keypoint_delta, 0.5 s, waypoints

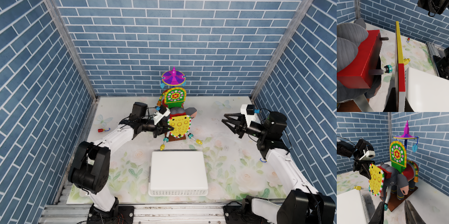R 265 582 450, -87 5 50, 50 0 87, 28. L 24 684 465, 94 32 8, 18 -28 -94, 4. Camera 882, 1 77 64, 100 -1 0

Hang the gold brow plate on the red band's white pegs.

R500498499498500497503500505 L497508498500500498502499489
